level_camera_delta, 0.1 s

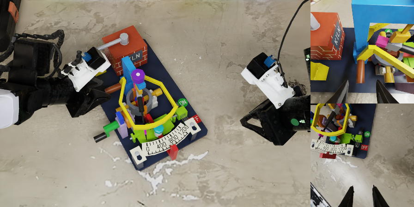R 199 544 251, -46 83 30, 74 18 64, 31. L -112 631 360, 68 62 38, 50 -2 -86, 43. Camera 709, 2 89 46, 100 -2 0

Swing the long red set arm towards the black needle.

R484505503489514490501 L487458490499501499501
